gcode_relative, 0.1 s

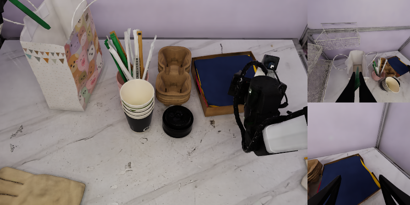R 433 -299 136, 95 -24 -21, -25 -97 -3, 85. L 383 266 423, 92 -19 -33, -20 -98 2, 5. Camera -104 -30 722, 61 2 -79, 2 -100 -1

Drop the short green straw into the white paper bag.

T1 G91 G1 X3.9 Y10.9 Z2.7 A0.3 B2.2 C1.0 S84.1
T2 G91 G1 X7.2 Y-1.3 Z-9.0 A0.2 B1.4 C0.0 S2.8
